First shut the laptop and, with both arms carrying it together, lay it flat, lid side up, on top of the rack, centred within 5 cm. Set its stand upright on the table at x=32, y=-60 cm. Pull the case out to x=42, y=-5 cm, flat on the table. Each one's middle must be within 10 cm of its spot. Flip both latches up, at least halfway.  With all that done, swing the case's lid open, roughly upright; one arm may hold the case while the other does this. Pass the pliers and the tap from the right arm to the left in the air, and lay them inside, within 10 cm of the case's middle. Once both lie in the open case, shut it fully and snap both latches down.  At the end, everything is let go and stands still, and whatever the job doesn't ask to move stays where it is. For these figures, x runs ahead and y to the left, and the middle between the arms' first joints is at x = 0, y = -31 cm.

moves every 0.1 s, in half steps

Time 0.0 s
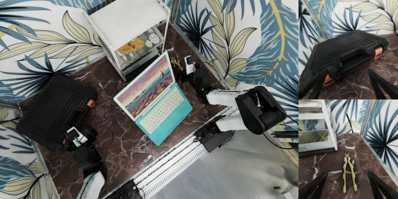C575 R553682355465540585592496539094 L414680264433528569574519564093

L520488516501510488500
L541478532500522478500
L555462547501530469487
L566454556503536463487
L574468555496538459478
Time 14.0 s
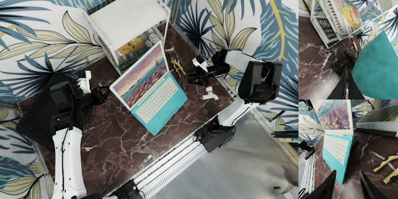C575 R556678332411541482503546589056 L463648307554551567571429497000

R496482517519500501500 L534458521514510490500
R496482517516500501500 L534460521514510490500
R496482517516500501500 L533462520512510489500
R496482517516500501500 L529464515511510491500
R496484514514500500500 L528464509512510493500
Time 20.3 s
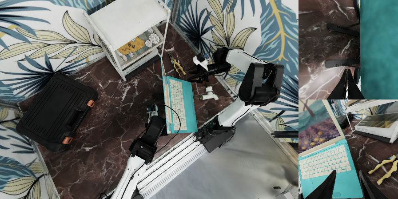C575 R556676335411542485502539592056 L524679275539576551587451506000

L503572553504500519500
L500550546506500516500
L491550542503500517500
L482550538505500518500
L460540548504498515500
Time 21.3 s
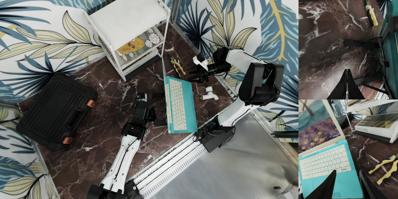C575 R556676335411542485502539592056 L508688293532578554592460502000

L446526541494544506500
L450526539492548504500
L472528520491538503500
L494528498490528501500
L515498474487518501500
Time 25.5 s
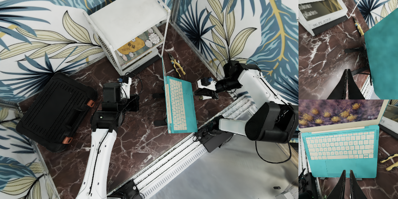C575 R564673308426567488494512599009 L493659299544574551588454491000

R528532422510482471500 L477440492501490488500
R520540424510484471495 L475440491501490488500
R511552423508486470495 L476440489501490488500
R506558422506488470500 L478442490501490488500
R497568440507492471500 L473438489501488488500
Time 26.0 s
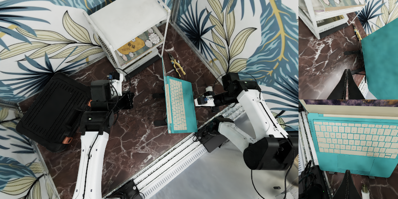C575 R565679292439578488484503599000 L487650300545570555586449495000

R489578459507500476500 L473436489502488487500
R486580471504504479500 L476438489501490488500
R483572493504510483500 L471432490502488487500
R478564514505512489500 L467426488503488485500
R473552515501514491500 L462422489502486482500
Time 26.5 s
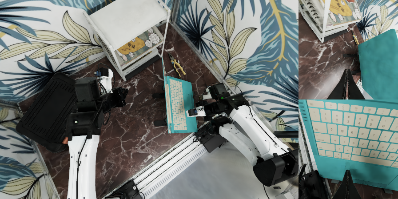C575 R560690284446583486479502598000 L481639301545566560583444499000

R470536516504514493500 L462420489502486482500
R461522512505514496500 L465420488502488482500
R454516508507514497500 L467426488499488483500
R448516502505514496500 L465434488496488481500
R448516502502516497500 L465444491495488479500
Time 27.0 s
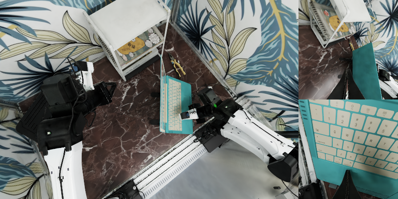C575 R551691280446583486477502597000 L473620301545557569578438501000

R446518502502518497500 L477476494491492484500
R443518505502518497500 L492506494487496487500
R438518506502518497500 L502520494487500491500
R434518509502518497500 L502520497488500492500
R431518509505518496500 L501516498492500494500
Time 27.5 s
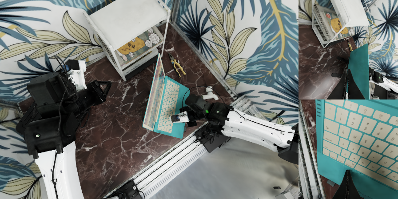C575 R539691276446583484478504597000 L470618300546556568575434504000

R429518513507516497500 L500512500493498496500
R500500500500500500500 L500500500500500500500
R500500500500500500500 L500500500
R518502505
R506504499
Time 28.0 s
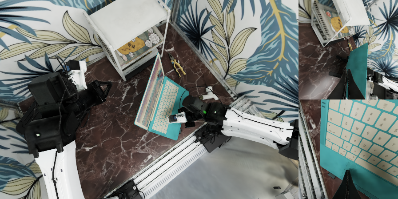C575 R539691275449584483480508598000 L471619300547557568574433505000

R500510500
R498508503
R495508504
R494506506
R494506506
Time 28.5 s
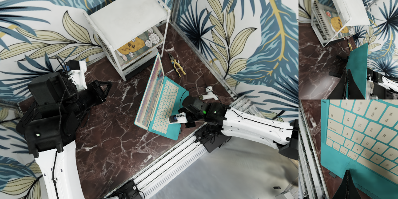C575 R540692275450585482480508598000 L471619300547557568574433505000

R494504506
R494500506
R497500505
R498500503
L500496500
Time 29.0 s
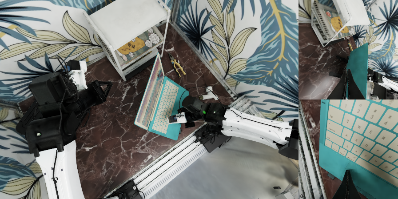C575 R539692275448584483479507597000 L470619301547557568575434504000

L501496498
hold
L526510498498496499500
L551524496497492501500
L558524496497490501500
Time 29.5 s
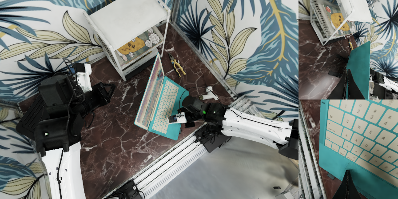C575 R539692275448584483479507597000 L473622300546558567575434506000

L564522497502486501500
L555520503504480501500
L543522505504480501500
L545524508506480499500
L545526508508478498500
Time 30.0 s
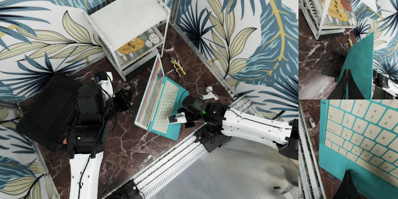C575 R539692275448584483479507597000 L489632297543560567575434511000

L530518508507480497500
L532492510508484498500
L530468513511486498500
L542464509508488498500
L554464505506490499500
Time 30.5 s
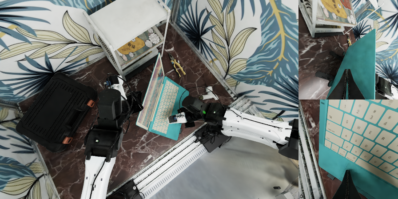C575 R539692275448584483479506597000 L497634297540559570574434513000

L564464505504490498500
L568462507501490498500
L572468505498488499500
L571484502493486500500
L575508492487484501500
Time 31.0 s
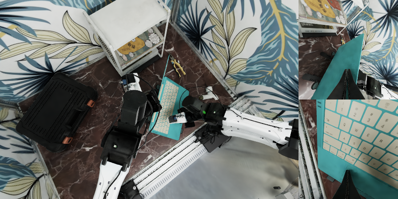C575 R539692275448584483479506598000 L512625297539555574574433511000

L578522485483482503500
L550526490484482502500
L543528490486482503500
L534526492488482504500
L540526491488482504500
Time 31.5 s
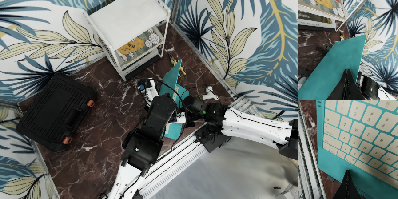C575 R539692275449584483479506598000 L524626293534559573573434519000

L533524493488488504500
L527526496489488502500
L518524498491488503500
L521524497492488504500
L521524497492490504500
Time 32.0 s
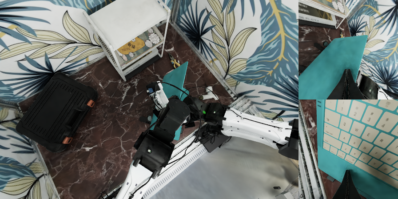C575 R539692275449584483479507598000 L530628292531561573573435523000

L520524499491492503500
L517524499491492503500
L518522498492492504500
L519524496492492504500
L514522497492494504500
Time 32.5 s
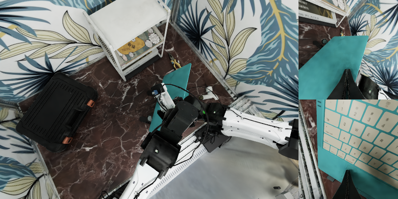C575 R539692275449584483479507598000 L533629291529562573573436525000

L507518500493494503500
L503516502493494503500
L502516501495494504500
L502516501495496504500
L502516501495496504500
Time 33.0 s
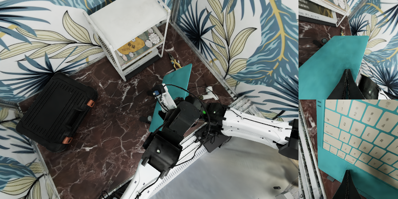C575 R539692275449584483479507598000 L534630291529562573572436526000

L502514501495496504500
L502512501495498504500
L500508500
L498504499
hold
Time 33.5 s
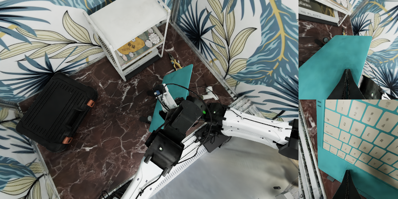C575 R539692275449584483479507598000 L534632291527565571573438529000

hold
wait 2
R515476510 L500498500501498498500
R532452521499502502500 L499498502501496498500
R537436525 L499498502501494498500
R529426536497498512500
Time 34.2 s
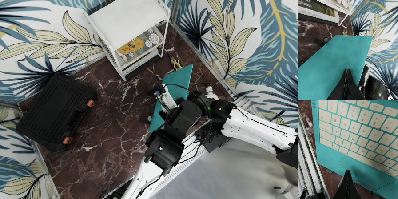C575 R544687281448584487485506599000 L534632291526565572573438530000

R528438541490496515500
R529444551488496518500
R513458523490490515500
R501462527494488520514
R498464539493492524511
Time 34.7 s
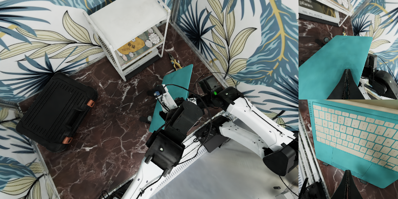C575 R549681292443581486490510599008 L534632291525565572572438530000

R499462569491502528508
R494466552496498524500
R491470549498496525511
R491468557501500527511
R495472579495506528506
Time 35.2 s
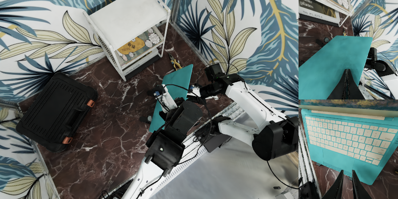C575 R551680305435575485495516599022 L534632291525565572572438531000

R493474558498504525500
R490476561499504526511
R489476570501506527511
R490478590499510531506
R492480569500508524500
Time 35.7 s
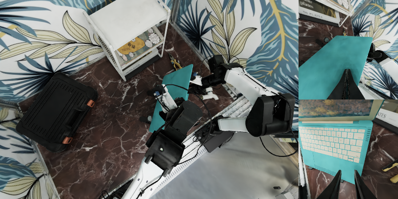C575 R553680319427567487501520598032 L534632291525565572572438531000

R490480568502506526510
R491478574501508527510
R495482593499512531506
R494484570500508524500
R495482569500508524511 L515510496499498502500
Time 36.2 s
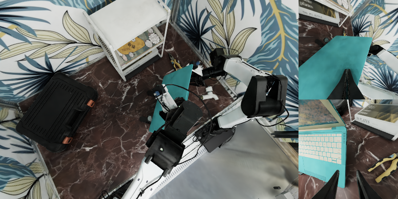C575 R553681332420559490505523597045 L534632291525564572572438530000

R496480574499508526511 L529520493496496502500
R500484594497512529506 L539528488496494502500
R499486569498508525500 L530524491494494501500
R495482535499504519500 L533534491494492501500
R491476513500502514500 L536548490494488501500
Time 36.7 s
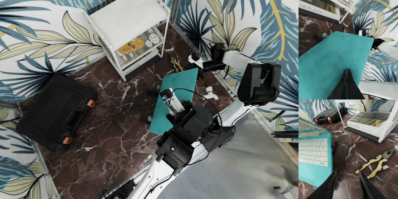C575 R554682344415552494508525596053 L540636289522566572572439534000

R492478509501500513500 L538550490494488501500
R493480507501500510500 L539568485494490501500
R493480507501500510500 L534580485494492501500
R495484504500500507500 L527582485494494501500
R496492499 L519586482495496504500
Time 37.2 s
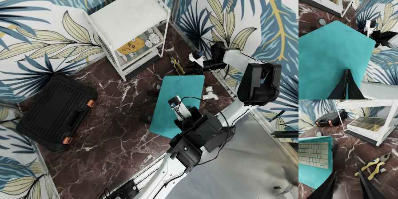C575 R553680345413548495507524597053 L549649286519568571571441538000

L513588477495496504500
L507582476496496507500
L500580471494496508500
L494576469494496508500
L488576471493496510500
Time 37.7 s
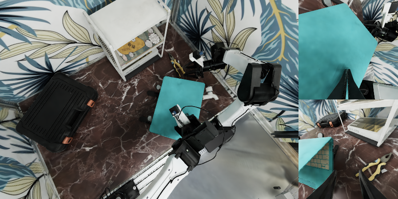C575 R553679345412547494507525597053 L550665280516571568574446540000

L477580470492496512500
L471578471494496513500
L467576473493496514500
L461576479492496516500
L460576485492496516500
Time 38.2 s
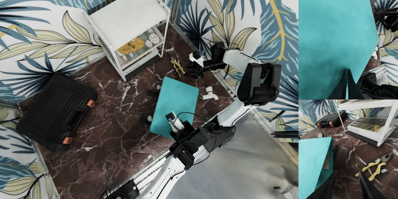C575 R553679345412547494507525597053 L546679274510576565577453543000

L463566490493496514500
L459570497490496515500
L457566503489498517500
L436550513493498514500
L415536515495498511500
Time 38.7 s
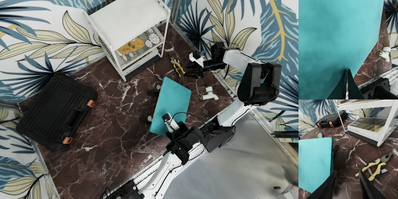C575 R553679345412547494507525597053 L540690275505578562579458546000

L403522515494506508500
L397508513496516507500
L387512514493526510500
L388516512494534513500
L422518501491530513500
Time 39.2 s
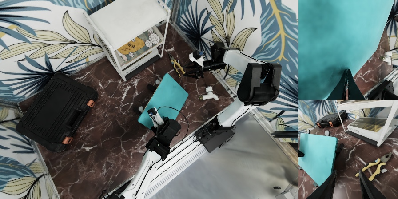C575 R553679345412547494507525597053 L524689281512576564582456537000

L435522497491532513500
L444524494489534512500
L438524495489532509500
L445526492489522509500
L450526488488518511500
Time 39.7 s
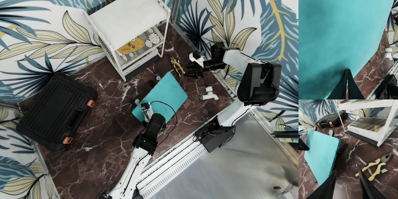C575 R553679345412547494507525597053 L517688284521575562587457523000

L458528484488518511500
L454528486488516511500
L451530487488512511500
L450530488488510511500
L451530487488508511500
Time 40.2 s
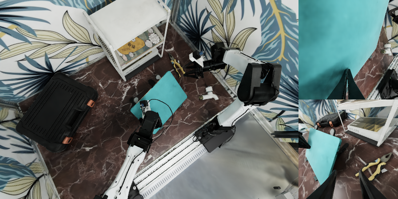C575 R553679344412548494507525597053 L514688285528575560589457513000

L451532487486508510500
L452532485486506510500
L456532483486502510500
L462532482485500512500
L463532480485496512500
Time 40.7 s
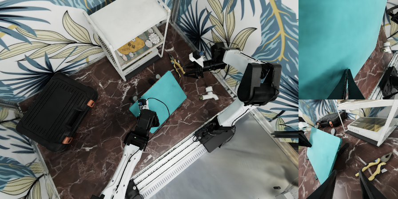C575 R553679344412548494507525597053 L512687286531574559590456508000

L466532479485496512500
L466534479485494512500
L466534479485494512500
L466532479485494512500
L466532479483494510500
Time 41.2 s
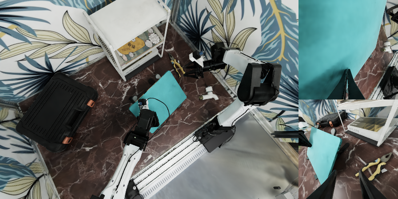C575 R553679345412548494507525597053 L512687286531574559590457507000

L467532480486494510500
L472530481486494510500
L476530479487496508500
L477530480487496508500
L478530478487496508500
R504502491494502501500 L477530477487508508500
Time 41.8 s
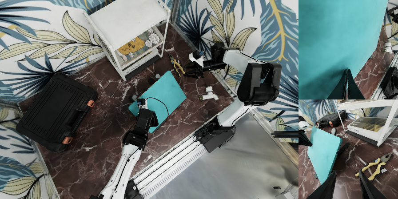C575 R553679345412548494507525597053 L511687287530575560590458507000

R506506480489502502500 L475530473487518508500
R510510471485504504500 L463530480487528508500
R512514460479504505500 L456530487486534507500
R513516451477504506500 L451530498486540507500
R509512451476504508500 L451530508486542507500
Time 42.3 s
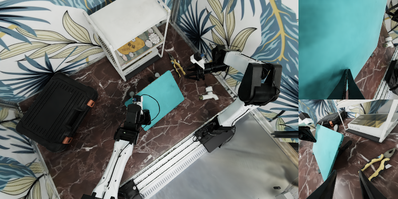C575 R555682341412547493509531595053 L503687289537575554591459494000

R507510450476504508500 L471534497487534506500
R507510450476504508500 L490536483487524506500
R506508451477504509500 L508508467487516506500
R505506453477506509500 L516476465488510504500
R502502461480504508500 L516464472489506502500
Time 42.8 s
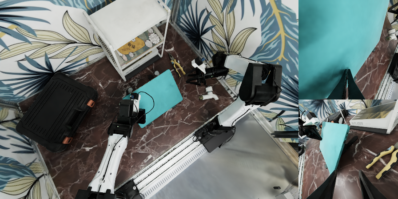C575 R558685335412546490511540591053 L499689288539580545592462487000

R501500462481504511500 L522430478
R503498463481504511500 L529396488505506496500
R501500462481506511500 L534384496512506493500
R502504458477506509500 L521412480523502480500
R503504456476506510500 L505456457530498470500
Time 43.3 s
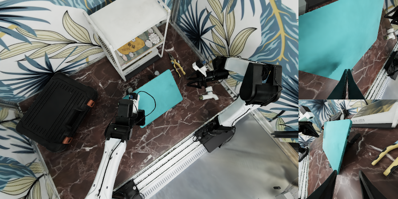C575 R559687331411544489512547588053 L497680282537582544593464489000

R504504455476506510500 L492490440534496460514
R505504453473506511500 L491490453541494453506
R505506450473506511500 L500474478552496451514
R503504452473506511500 L506462487561496449508
R503504452473506511500 L509456497561498452525
